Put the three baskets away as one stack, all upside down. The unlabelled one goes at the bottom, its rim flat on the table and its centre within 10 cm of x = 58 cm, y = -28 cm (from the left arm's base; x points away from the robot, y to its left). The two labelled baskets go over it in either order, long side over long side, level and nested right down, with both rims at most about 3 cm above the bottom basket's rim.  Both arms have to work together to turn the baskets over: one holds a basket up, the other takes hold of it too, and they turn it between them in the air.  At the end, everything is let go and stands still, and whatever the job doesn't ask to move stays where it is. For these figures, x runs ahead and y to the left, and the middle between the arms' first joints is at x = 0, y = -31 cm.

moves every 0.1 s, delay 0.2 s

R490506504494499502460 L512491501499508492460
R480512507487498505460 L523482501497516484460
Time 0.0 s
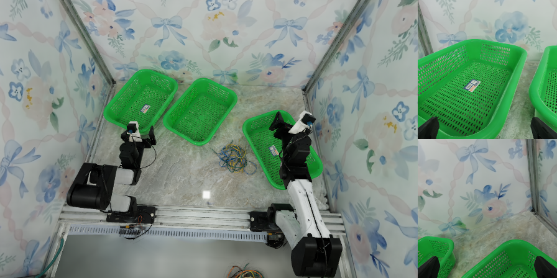C562 R581680370517511598593530480092 L427717379500514599600499500093

R466521512478497508476 L534474501497522478478
R459524514472497510500 L539471501496526474500
R456530512467499510500 L542481499491528473500
R456537509463500510500 L543487496488530472500
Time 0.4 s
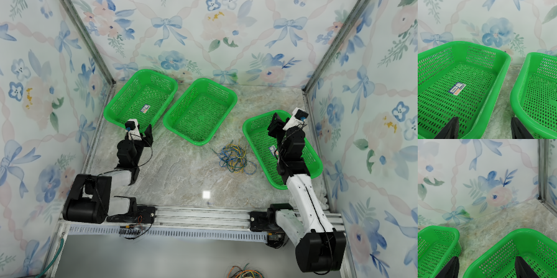C562 R571684374510528596593533481054 L434710379517512598597483485053

R455541505461500510500 L543483494488530472500
R455542503460501510500 L543478492490530472500
R453542499460501510500 L542473491491530472500
R450541497460500511500 L541470490491530472500
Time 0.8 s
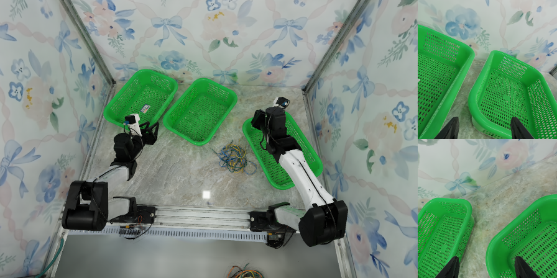C562 R555693381501559580590535473054 L445706377546516588583456465053

R448540493460500511500 L539468490490530472500
R447538491459499511500 L537464489490530472500
R445538488459499511500 L535458488491530473500
R444538486458498511500 L533452487492530474500
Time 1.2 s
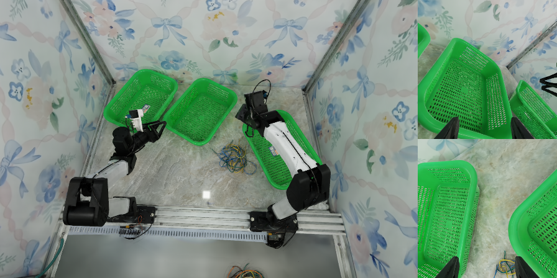C562 R538703386491583555586534462054 L455700375570510571556431454053

R450536482460498510500 L530451486494529477500
R456533479463498509500 L527453486495527480500
R469526476469499506500 L522461487496522484500
R477519476475499504500 L518467488498518488500
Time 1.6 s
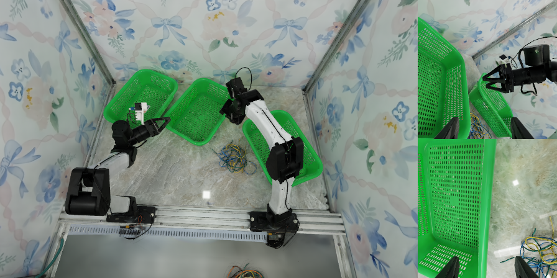C562 R521714390479595525583531453054 L463690373586498551526416453053

R488511478482499502500 L512475490500512493500
R494506481488499501500 L507481493502507496500
R498504484491499500500 L505486495503504498500
R499504488493499499500 L504488497504503499500
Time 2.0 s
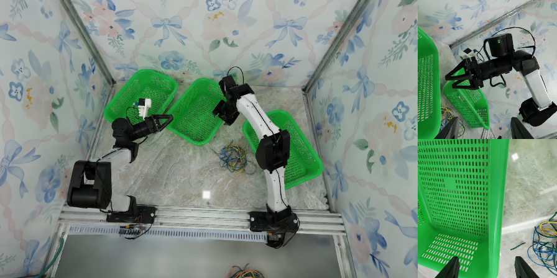C562 R516717388474596510581528449054 L466684371591492541512411456053

R499504490495499499500 L504489498504503499500
R499504491495500499500 L503489498505502500500
R499505492496500499500 L502491499504502500500
R499505494497500499500 L501494500
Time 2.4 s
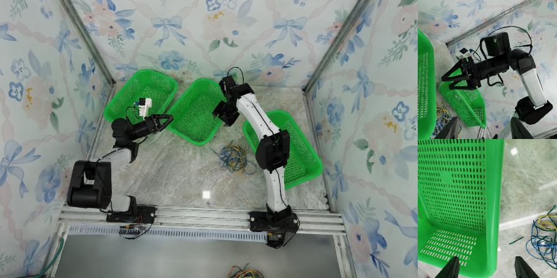C562 R516717386473596508581527448054 L467683370592490539510411455053

R499503497 L501497500
R500502499
hold
hold
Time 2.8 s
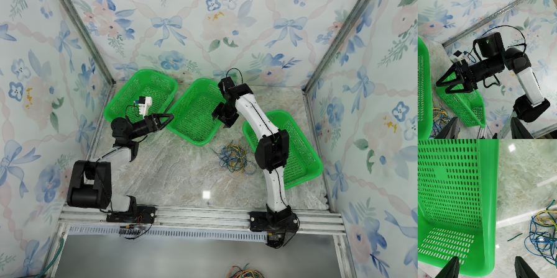C562 R515718385474596505581525447054 L467681369592489537509413452053

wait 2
R497512501
R494524502500499500500
R490534502
R487536505
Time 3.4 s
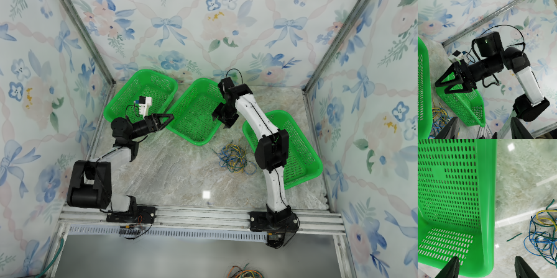C562 R515721384475597503582523447054 L467681369592489537509413452053

R488531507
R490524508503500501500
R493513508503500501500
R496506507503500501500
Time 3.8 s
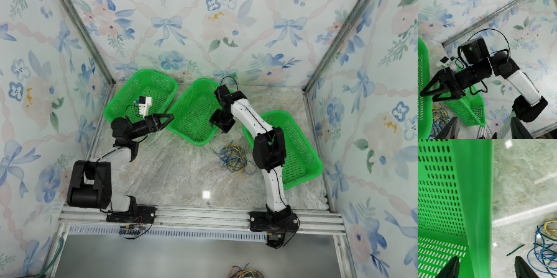C562 R512731384475597502582522448054 L467681369592489537509413452053

R498503505
R499502503
R499503502
R500503502
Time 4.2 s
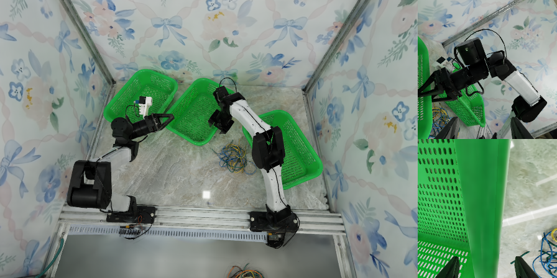C562 R511732385474597503582523448054 L467681369592489537509413452053

R500502501
hold
hold
hold
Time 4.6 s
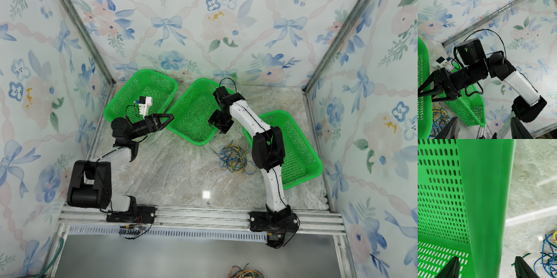C562 R511733385474596503582524448054 L467681369592490537509413452053

hold
hold
R500500500500500500460 L501500500
R500500500500500500460 L502500500500501499500
R500500500500500500463 L503499499
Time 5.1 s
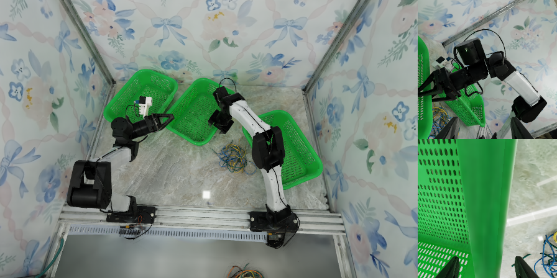C562 R511733385474596504582524448037 L467681369592490537509412453053

R500500500500500500484 L504498499499502498500
R500500500500500500486 L505495498500503497500
R500500500500500500486 L505494498500503497500
R500489500500500500486 L505493498500503497500
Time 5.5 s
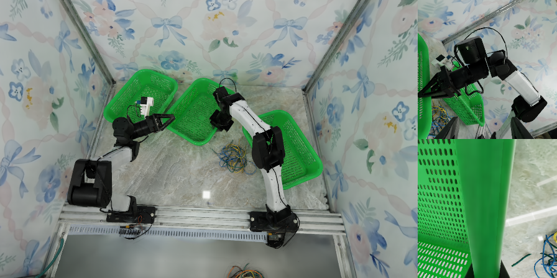C562 R511733385474596504582524448015 L468682370593490536508411454053

R500478500 L505492497500504497500
R508463502503494501490 L505492496500504497500
R516450505506487503490 L505493496500504497500
R527444507510480503490 L506494495500504497500
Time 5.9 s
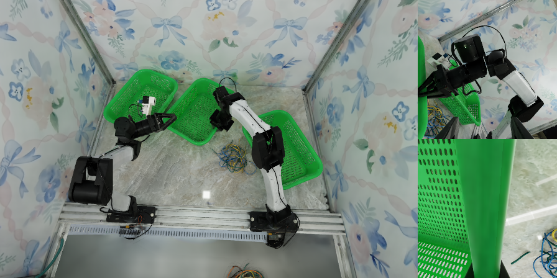C562 R512730384475597502582522448015 L470682370593488534505410456053

R536440509513476503490 L506494495500505497500
R544443510515473502490 L506494495500505497500
R546444508517471502490 L506493495500505498500
R544448507518469505490 L506493495500505498500
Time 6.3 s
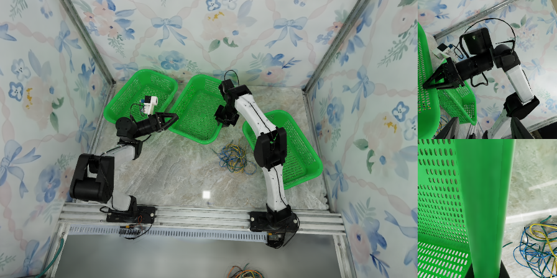C562 R521722386476597501591523465015 L472681370594487531501409458053

R543452506519468507490 L506493495501505498500
R540457504518468510490 L506495495500505497500
R537462501517468512490 L506496494500505497500
R528464495516468515490 L506494494500505497500
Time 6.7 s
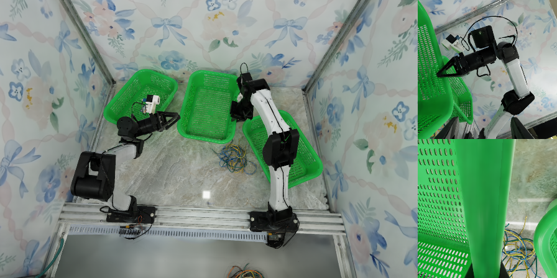C562 R536714388474596505596526492015 L473680369595485528498409459053

R520464490516468517490 L505493494500505498500
R507461486515471518490 L505493494500504498500
R498457484515473518490 L504495495500504498500
R490457484513478516490 L504497495500504498500
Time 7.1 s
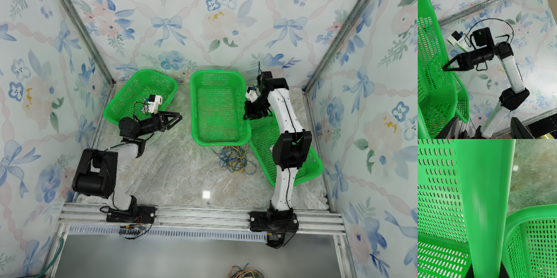C562 R547712387464593505592534519015 L475679369595484526495408460053

R488460484511482514490 L503497496500503499500
R489465487508489512490 L502497496
R492469491507493510490 L501496495
R494471493506496509490 L501496496
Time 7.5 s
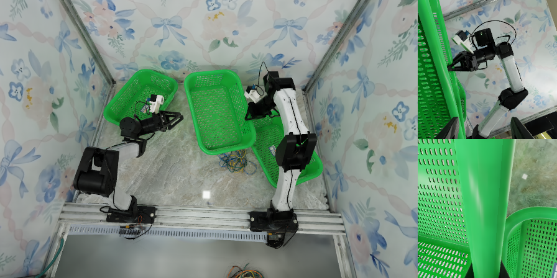C562 R546707384457590503584539537015 L476679369596483524493408461053

R494472494506498508490 L500497496
R494472495506499508490 L500497496
R494472495505499508490 L500497496
R495475496505499508490 L500497497
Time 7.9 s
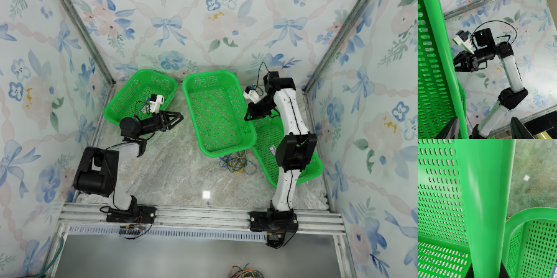C562 R545707383456590504583539539015 L476679369596483523493408462053

R496484497503499506490 L500498498
R497492500501500504490 L500498498
R498498501 L500498499
hold
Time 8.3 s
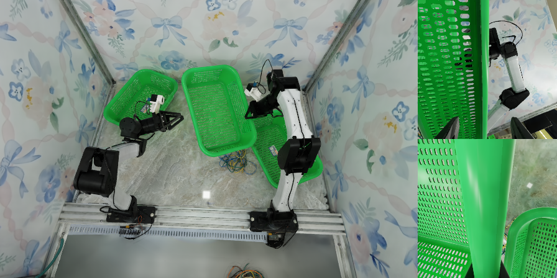C562 R544700382450587507580543542015 L476679368596483522493408461053

R500501502
R501502502
R501503502
R501503502
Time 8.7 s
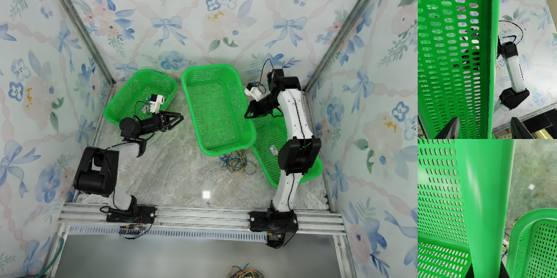C562 R544699382450586507580543542015 L476679368596483522493408461053

R501503502
R501504501
R501504501
R500505501
R500505500
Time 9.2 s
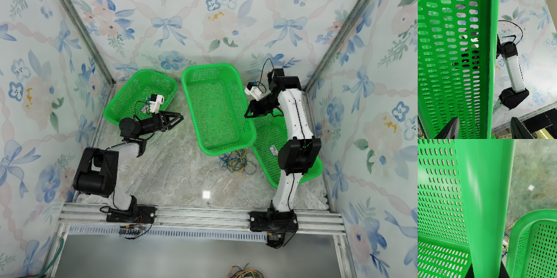C562 R544699382450586508580543542015 L476678368596483522492408461053

R500505500 L509498504501500500500
R500504500 L518496507503500500500
R500504500 L526494510
R500503500 L527496514
R500502500 L522502516498497500500
L517507517496496501500
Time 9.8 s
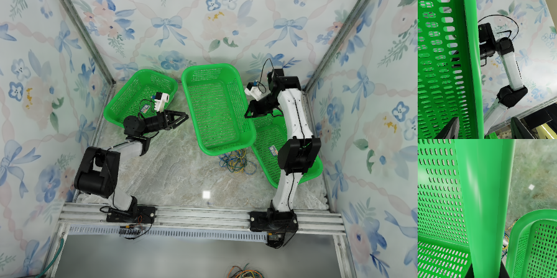C562 R544700382450586507580543542015 L483674367597481517490411456053

L509511516495496501500
L504512514496496501500
L502512512496497501500
L502512511496498501500
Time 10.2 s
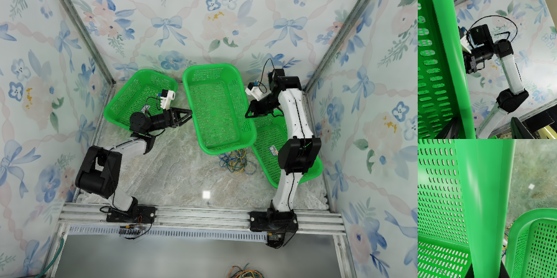C562 R545700382450586508581543540015 L487673368596480519490411456053

L502512510496498501500
L502511510497498501500
R498500499 L502510508497498501500
R497500498 L501506505
